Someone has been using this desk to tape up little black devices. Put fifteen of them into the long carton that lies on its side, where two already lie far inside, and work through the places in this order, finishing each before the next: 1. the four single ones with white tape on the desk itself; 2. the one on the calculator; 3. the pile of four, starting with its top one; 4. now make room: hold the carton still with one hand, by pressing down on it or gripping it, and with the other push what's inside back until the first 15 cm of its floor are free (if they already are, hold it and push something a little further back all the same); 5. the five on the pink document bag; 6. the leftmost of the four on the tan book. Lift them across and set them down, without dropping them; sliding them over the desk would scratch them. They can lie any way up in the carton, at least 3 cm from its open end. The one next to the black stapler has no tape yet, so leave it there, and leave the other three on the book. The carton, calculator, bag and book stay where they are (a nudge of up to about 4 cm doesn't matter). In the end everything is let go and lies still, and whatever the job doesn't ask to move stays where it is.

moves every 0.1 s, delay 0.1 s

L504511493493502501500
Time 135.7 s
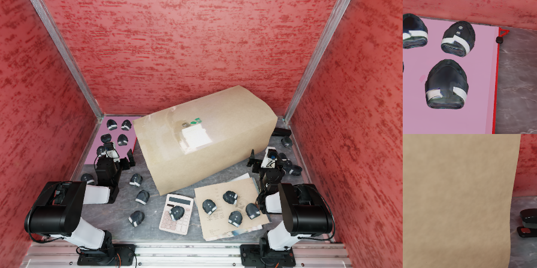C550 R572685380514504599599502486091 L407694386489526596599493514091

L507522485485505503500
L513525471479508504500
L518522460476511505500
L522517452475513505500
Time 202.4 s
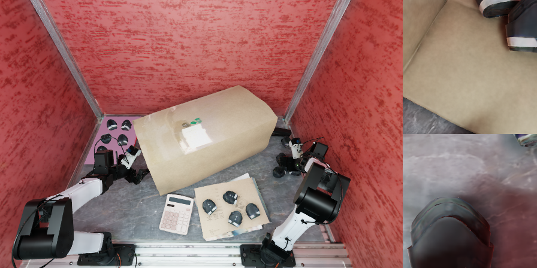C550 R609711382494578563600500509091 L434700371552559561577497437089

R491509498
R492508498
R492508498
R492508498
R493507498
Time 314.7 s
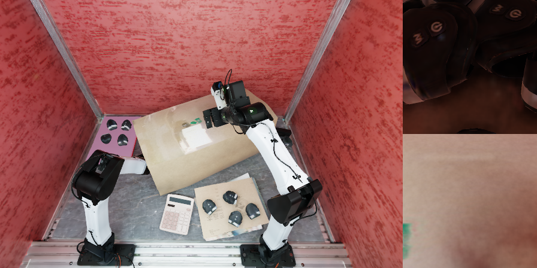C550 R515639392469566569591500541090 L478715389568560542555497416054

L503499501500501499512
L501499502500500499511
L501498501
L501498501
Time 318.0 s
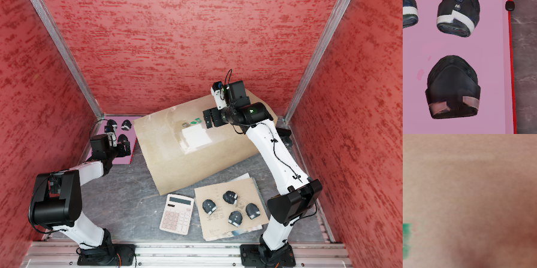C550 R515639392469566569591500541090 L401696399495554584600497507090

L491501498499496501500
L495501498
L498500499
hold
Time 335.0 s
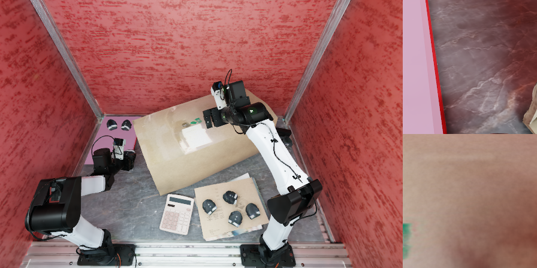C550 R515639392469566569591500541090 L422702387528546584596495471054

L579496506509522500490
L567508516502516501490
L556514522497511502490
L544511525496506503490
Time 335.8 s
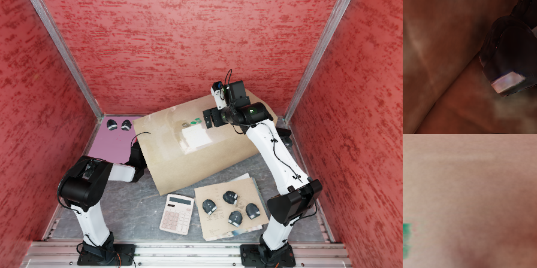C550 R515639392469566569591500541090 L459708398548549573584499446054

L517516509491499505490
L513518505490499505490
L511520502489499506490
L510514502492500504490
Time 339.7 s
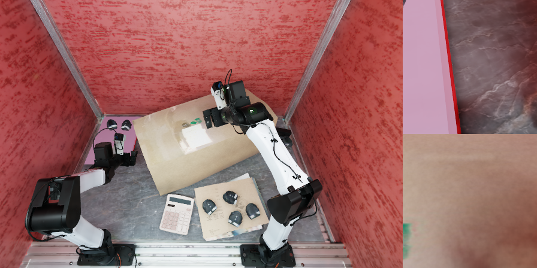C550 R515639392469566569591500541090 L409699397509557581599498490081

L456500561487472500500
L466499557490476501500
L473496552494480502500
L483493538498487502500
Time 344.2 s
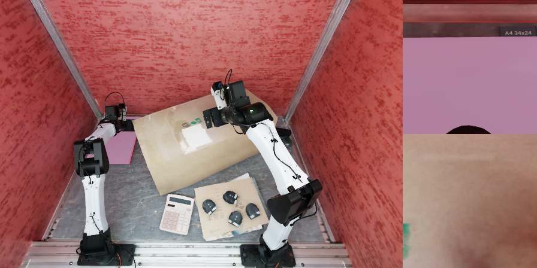C550 R515639392469566569591500541090 L395715449502571570600498500081

L500502499
L501502499
L501502499
hold
L501501499
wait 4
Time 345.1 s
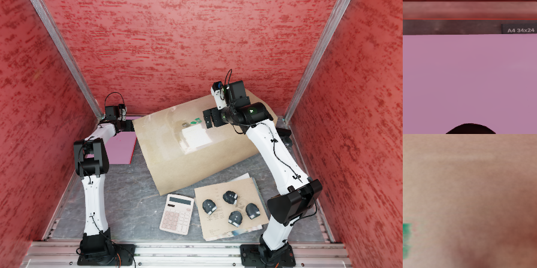C550 R515639392469566569591500541090 L395716448502572569600498500081

L501500500499500500460
L501500500499500500460
L501500500499500500460
L501500501500500500460
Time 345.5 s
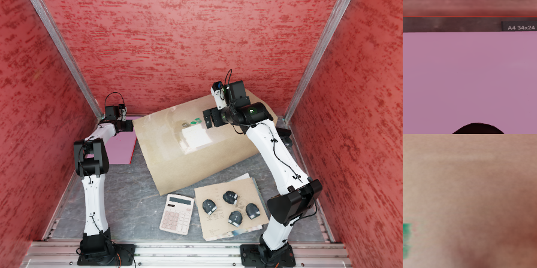C550 R515639392469566569591500541090 L395716448502572569600498500055

L501500501500500500460
L500500501500500500460
L500500500
hold
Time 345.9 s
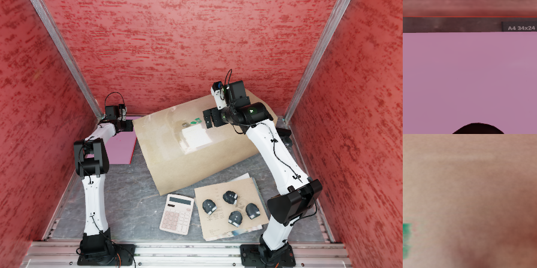C550 R515639392469566569591500541090 L395716448502573569600498500055

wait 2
L500493500501500500490
L500487500
L501472498505501500490
L503457496508501499490
L507448480509501498490
L511439466510502496490
L514436453511502495490
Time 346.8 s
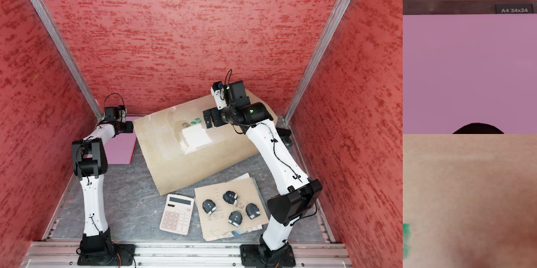C550 R515639392469566569591500541090 L397715440504575566600496499055

L516434449514502495490
L518442442515502495490
L521453437515503495490
L527461434515505495490
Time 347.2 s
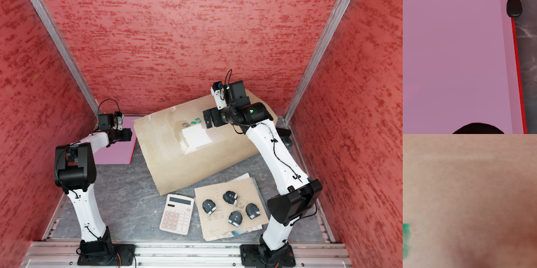C550 R515639392469566569591500541090 L402706417509573568600492496055

L531465434516506495490
L539467439518510497490
L548469443520514498490
L560473452521519501490
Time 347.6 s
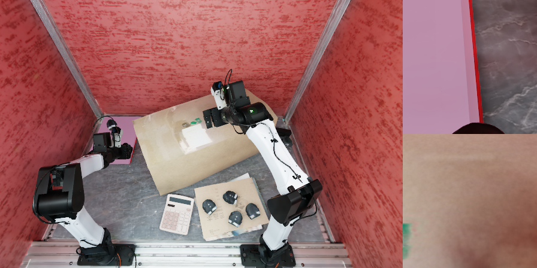C550 R515639392469566569591500541090 L414704389518567572598488487055

L566477457521522503490
L568482469519524504490
L567485477518523505490
L561489489515520504490
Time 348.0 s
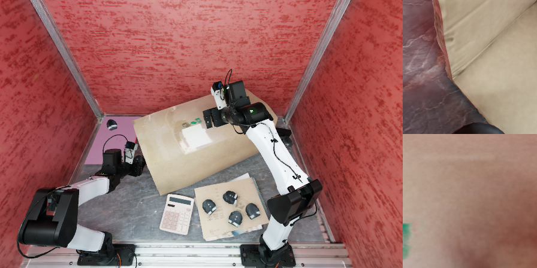C550 R515639392469566569591500541090 L434705377533562572593493464055

L556492495512516503490
L546495504509510501490
L539500509506506501490
L532497517506502499490
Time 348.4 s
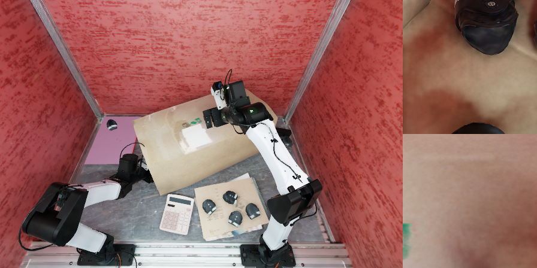C550 R515639392469566569591500541090 L451710374543562566585497448055

L529490524507500498490
L523493522505499499490
L518500517501499500490
L513505511498499502490
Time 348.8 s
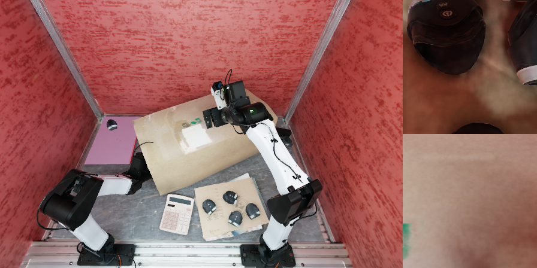C550 R515639392469566569591500541090 L459713378544563564584498445055

L510507508496499504490
L511501509497499503490
L512495510500500501490
L509493508
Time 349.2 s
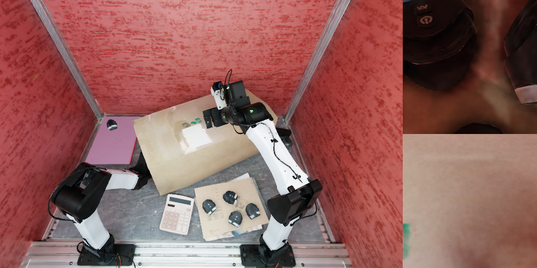C550 R515639392469566569591500541090 L463716381542567561583498445055

L504494504
L502493502
L502493502
L502493502
L502493502
L502493502502499499514
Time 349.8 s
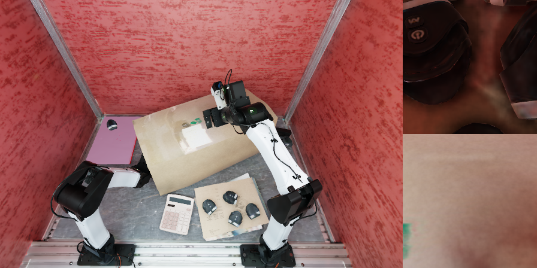C550 R515639392469566569591500541090 L464716382542567561583499445055

L502493502501500499511
L502494502501500499510
L501494502
L500496500
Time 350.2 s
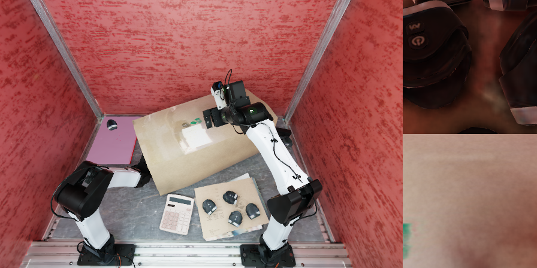C550 R515639392469566569591500541090 L464715382542567562584499445066

L500497500
L500497500
L500497500
L500497500
L500498500
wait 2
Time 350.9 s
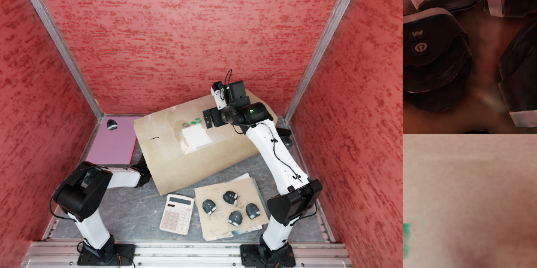C550 R515639392469566569591500541090 L464714382542566562584499445066

hold
L499494497503501498500
L499488494505502496500
L492482483508504495500
L485480473509506494500
L467484471507502496500
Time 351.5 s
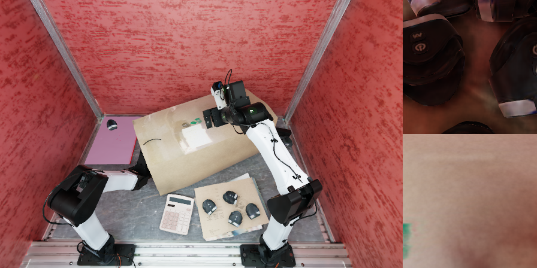C550 R515639392469566569591500541090 L463710377546562564582498443066

L451487475504498497500
L434489492501488498500
L425492503497481498500
L421497516492476500524
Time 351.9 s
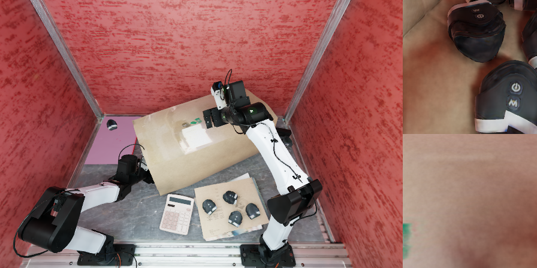C550 R515639392469566569591500541090 L443702374540556573589497454066

L420502522488474500524
L425499532487475501514
L427499538487475501500
L430506542485476501500
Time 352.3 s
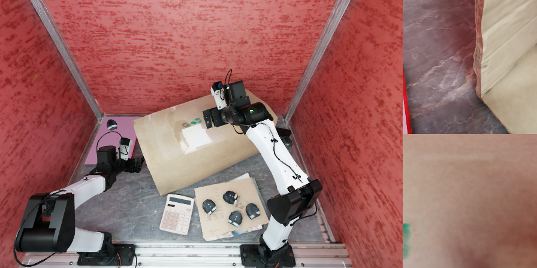C550 R515639392469566569591500541090 L418696386519560578598496480089

L432510543483477501500
L435511547484478500500
L437510549485478501500
L440510551487479501500
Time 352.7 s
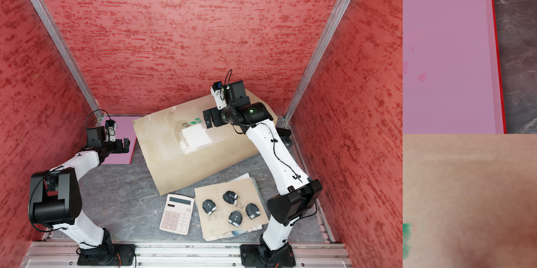C550 R515639392469566569591500541090 L396692408499568574600496505089

L442510551488481501500
L449511545491484501500
L455512539493486501500
L468513528496491501500
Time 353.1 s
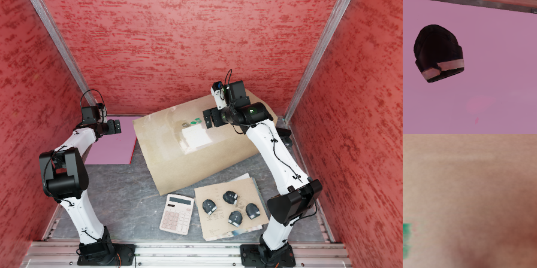C550 R515639392469566569591500541090 L383688425489569572598497518089

L478513522498495501500
L486516510497497500500
L489518504497498500500
L490519500496498500500
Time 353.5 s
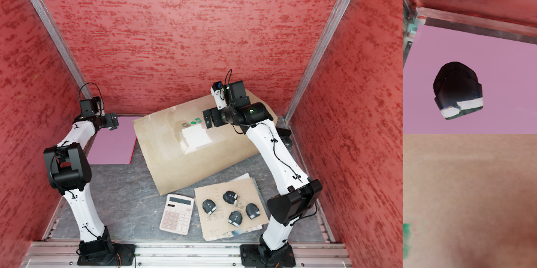C550 R515639392469566569591500541090 L380687430487567573598498520089

L490520500496498500500
L490520500496498500500
L491520500496498500500
L492518499496498500500
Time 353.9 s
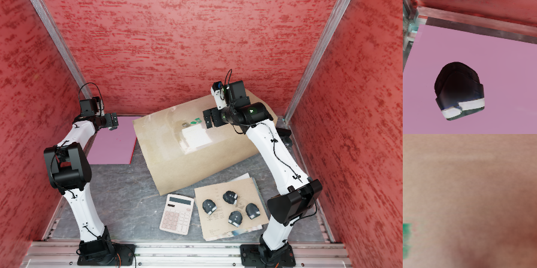C550 R515639392469566569591500541090 L379689431487569572598498521089

L495511499
L498503500
L499497501
L500496502
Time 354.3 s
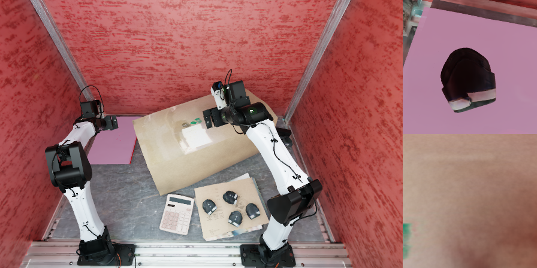C550 R515639392469566569591500541090 L378692430485571569597498522089

L500498501
hold
hold
hold
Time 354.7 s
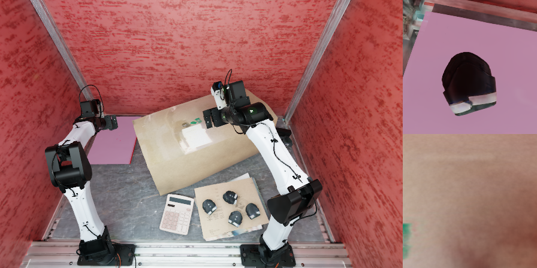C550 R515639392469566569591500541090 L377692430485570570597498522089

L500507503498500499500
L499514505496500499500
L495528519495499499500
L492541530494499498500
L491549538497500499500
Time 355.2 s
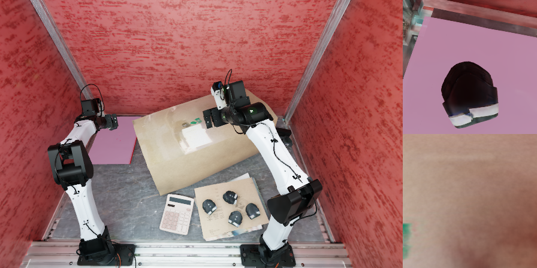C550 R515639392469566569591500541090 L376696437485571569597499523089

L492551537500500500500
L495544524500500499500
L497532518500500500500
L498518513
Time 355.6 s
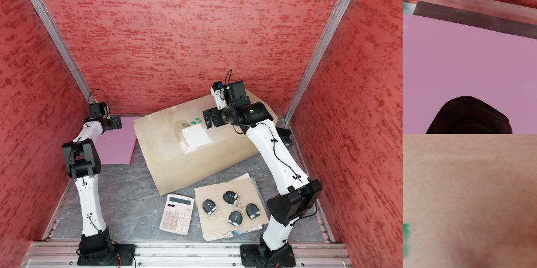C550 R515639392469566569591500541090 L373714446486574566597499523089

L499509512
L500505508
L500504505
L501504503
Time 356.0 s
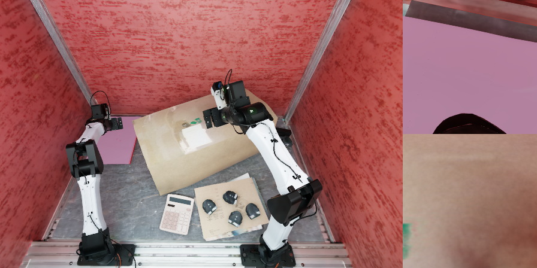C550 R515639392469566569591500541090 L373715448485573567597499523089

L501503502
L501503502
L501503502
L501504502
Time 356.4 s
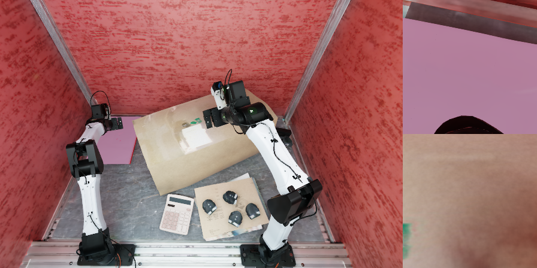C550 R515639392469566569591500541090 L373715448485572568597499523089

L501504501
L502503501
hold
L501499501
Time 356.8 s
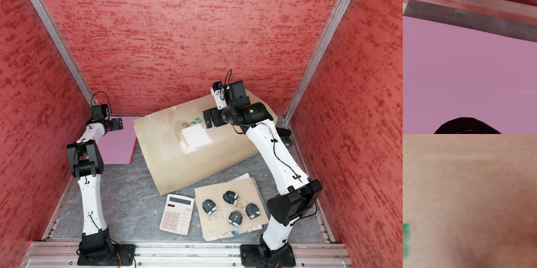C550 R515639392469566569591500541090 L373716448485572567597499523089

L500498500
L500498500
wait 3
L500499500500500499460
L500498500500500499460
L500498500500500500460
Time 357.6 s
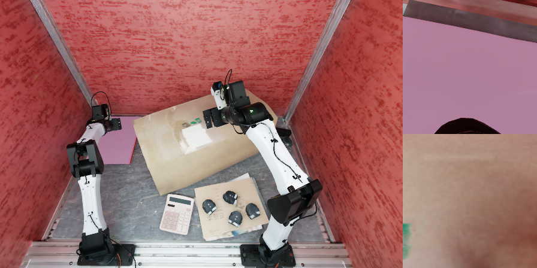C550 R515639392469566569591500541090 L373716448485572567597499523056

L501499500500500500460
L501499500500500500460
L500499500500500500460
hold
